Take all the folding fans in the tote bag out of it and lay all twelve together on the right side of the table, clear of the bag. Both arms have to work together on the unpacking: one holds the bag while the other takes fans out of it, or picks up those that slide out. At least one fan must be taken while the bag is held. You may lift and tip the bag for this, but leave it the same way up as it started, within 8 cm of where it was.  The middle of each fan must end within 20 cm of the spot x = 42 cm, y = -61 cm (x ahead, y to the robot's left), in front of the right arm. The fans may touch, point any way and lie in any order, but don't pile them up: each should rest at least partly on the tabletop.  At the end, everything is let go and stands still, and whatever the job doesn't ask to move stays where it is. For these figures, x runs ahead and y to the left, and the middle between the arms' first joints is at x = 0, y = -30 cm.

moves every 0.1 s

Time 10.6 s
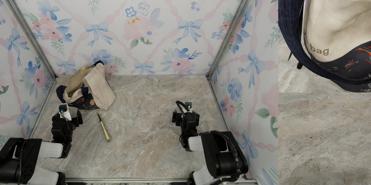C551 R563701378516538591599492486092 L402694372475524594597509523093

R487496497497497500500 L500488492496504497493
R475491494493495501500 L501477484493507494493
R453480488488491501490 L501456479487513493485
R436470486485488502490 L501449479480516492488
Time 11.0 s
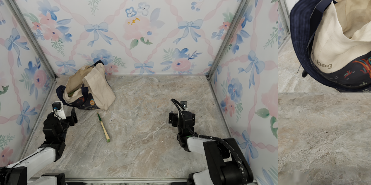C551 R553697376507543590600492496085 L400679368481524595598506518079

R427470480479487502487 L503452488469521498482
R427481473473487501492 L506463493459524503487
R429493468470489499488 L507480506456526508485
R431499465470489497492 L507489515458527511491
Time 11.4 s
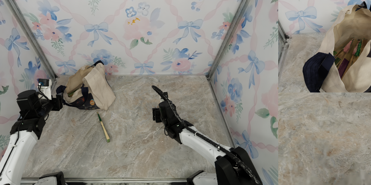C551 R524684372488558581598497517070 L397655374495545589599513499058

R433507467472491495490 L507507529463528514493
R436512470475492494494 L505514541469528517500
R438515473479494494493 L505519549477524515500
R438515477482495495500 L507517553483521514500
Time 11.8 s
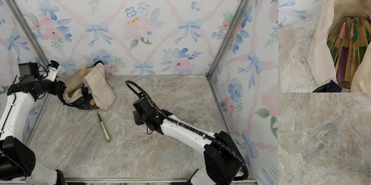C551 R498686364480575563595499531060 L396656392505569572593523472053

R437516481486495495494 L512515551490515509500
R435517483488495495500 L515513551494510506500
R433519484490495495494 L513511541497505504500
R431519485490495496500 L509509535498502503500
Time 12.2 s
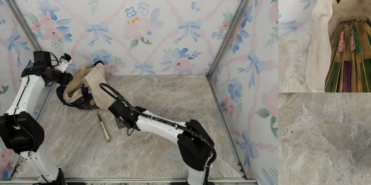C551 R474692359479583552592499540052 L401662409509574567588526460053

R433518485490495496494 L504504519
R436517485490495496500 L501499509
R450515486492496496500 L499497501
R464513486493497496500 L499496500
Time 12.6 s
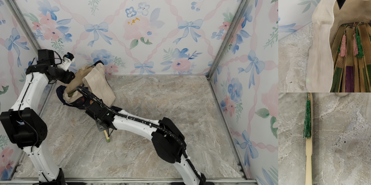C551 R452697357476586545589500546048 L401663412508574566588526460053

R486510489494499495500 L500497501
R497505493496500496500 L500497501
R503503495497500497500 L500498501
R503502496498500498500
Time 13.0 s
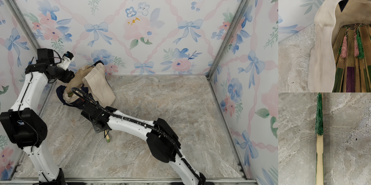C551 R450699355478588542589500547048 L401661412508574567588527460053

R501501497 L500503500
R501501497 L500503500
R500500498
hold
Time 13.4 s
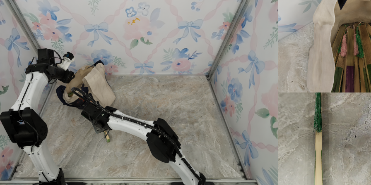C551 R450699355479589541589499546048 L401662412508575566588526460053

hold
R499502499
R500503499
R499502499
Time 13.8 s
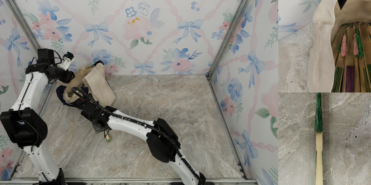C551 R450699355479589541589499546048 L401662412508575566588526460053

hold
hold
hold
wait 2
R495513505497500498495 L505508509500501499495
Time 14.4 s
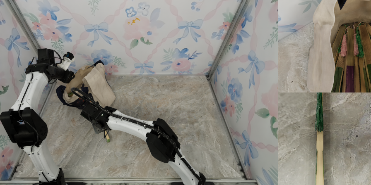C551 R450699354479589541589499547047 L401662412508575566588526460052

R489527510494500497495 L509518518500501499495
R487539513492500496495 L511526526500500500495
R491545512490500494500 L510529530
R498538511492500495500 L506524529
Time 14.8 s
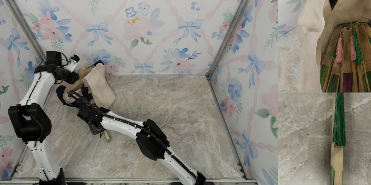C551 R443711357482592534588500547041 L405672418509577563586525457047

R501529512495500497500 L503517529504498499500
R503523511497500498500 L500512527505498499495
R500521512 L501511526504498499495
R499514510 L501507519503498499500
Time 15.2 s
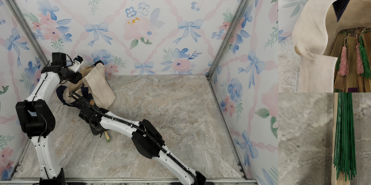C551 R443719359484594531589500547041 L406678425509576564586526457043

R501508508 L500503512503498499500
R503506506 L500499506502498499500
R503506506 L499497505502498499500
R504506506 L499499503
